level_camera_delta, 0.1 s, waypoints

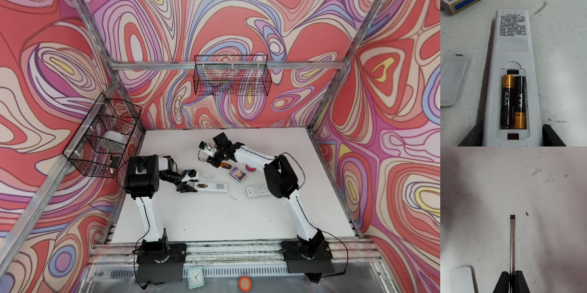R -70 822 578, -61 75 26, 39 0 92, 4. L -138 875 449, 80 59 -6, -5 -3 -100, 50. Camera 891, -1 77 64, 100 1 0

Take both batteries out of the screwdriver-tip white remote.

R480523534499520501496 L506501497501502499459
